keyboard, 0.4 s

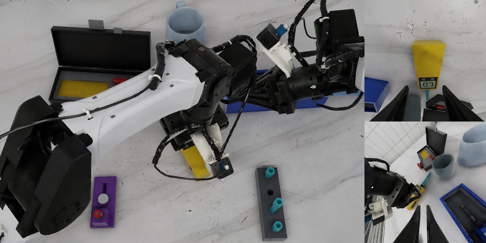R 115 584 371, -85 51 9, 36 46 81, 10. L 10 650 322, -8 99 11, -89 -3 -46, 64. Camera 703, -1 88 47, 100 1 0

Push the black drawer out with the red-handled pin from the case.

R> x1 L> a12 r7 w15 k2 q5 l5 x5
